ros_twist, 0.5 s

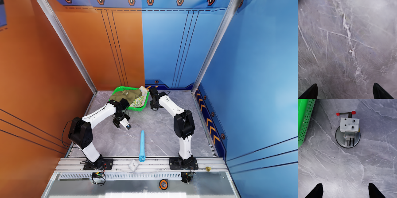R 425 -124 139, 37 1 -93, 10 -99 3, 62. L 268 151 109, -7 -5 -100, -70 72 1, 73. Camera -128 -64 892, 65 0 -76, 0 -100 -1

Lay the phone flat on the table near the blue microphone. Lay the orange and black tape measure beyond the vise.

right_twist: {linear: {x: -0.216, y: 0.013, z: -0.007}, angular: {x: -0.01, y: 0.02, z: 0.58}}
right_gripper: {position: 0.068}
left_twist: {linear: {x: -0.075, y: 0.277, z: 0.014}, angular: {x: -0.17, y: 0.03, z: 1.44}}
left_gripper: {position: 0.084}
